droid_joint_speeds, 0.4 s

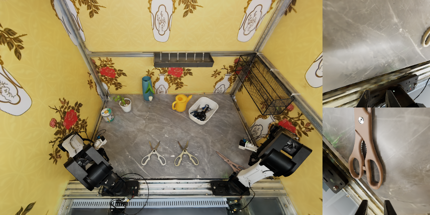R joints -49 96 60 -78 0 -92, 120 -449 74, -27 29 -92, 62 -68 -40, 19. L joints 50 83 54 -82 15 54, 128 397 105, -1 -42 -91, -1 -91 42, 19. Camera -126 69 888, 63 1 -77, 0 -100 -1

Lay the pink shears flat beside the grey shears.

[0.00, 0.05, -0.22, 0.26, 0.00, -0.01, 0.79, 0.00, 0.00, 0.00, 0.00, 0.00, 0.00, 0.79]
